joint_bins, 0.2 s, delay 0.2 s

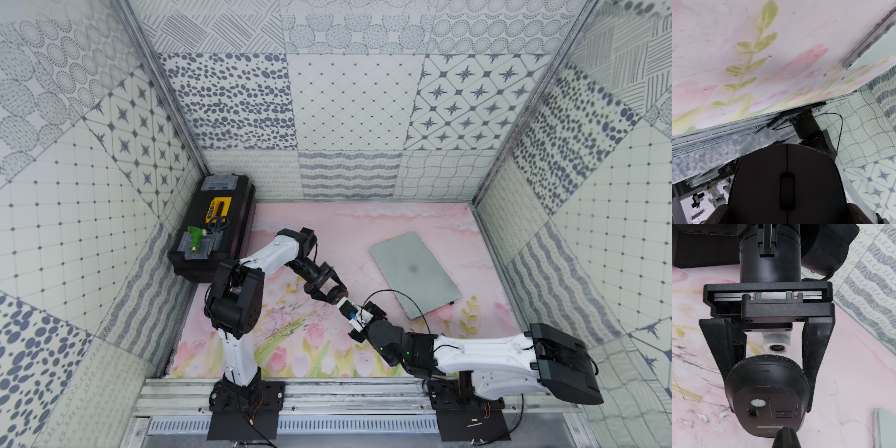R joints 74 74 33 20 39 -12, 197 20 175, 79 54 -30, 62 -68 40, 0. L joints -23 109 79 -69 55 -47, 250 55 122, -40 -73 -55, 61 -66 43, 56. Camera -105 61 907, 63 -1 -78, -1 -100 0

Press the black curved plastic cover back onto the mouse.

128 127 128 126 129 129 0 128 128 128 128 128 128 42
